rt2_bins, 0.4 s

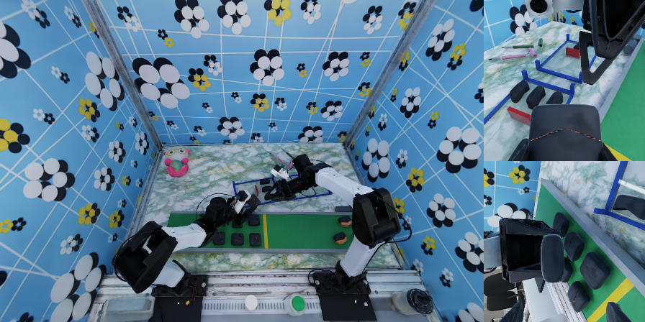R 293 -57 159, -16 86 -49, 28 -43 -86, 65. L 275 32 131, 53 -79 -30, -83 -56 0, 52. Camera -112 64 893, 63 0 -77, -1 -100 -1

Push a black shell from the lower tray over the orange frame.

0 123 106 126 113 118 126 72 128 166 135 152 118 111 150
